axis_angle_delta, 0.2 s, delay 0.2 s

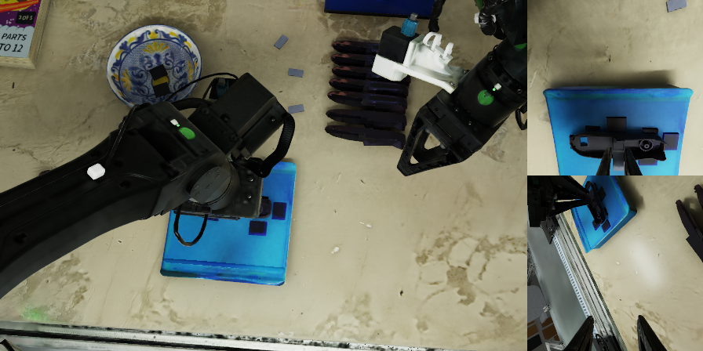R 257 -130 138, -35 55 -76, 60 -49 -63, 39. L 237 80 58, 13 -9 -99, -12 -99 7, 9. Camera 3 2 860, 31 4 -95, 1 -100 -4

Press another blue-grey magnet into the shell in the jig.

right position: 0.0 0.0 0.0; gripper: 3.8
left position: -0.1 0.0 -0.3; rotation: 0.65 0.59 0.48 0.7; gripper: 0.0
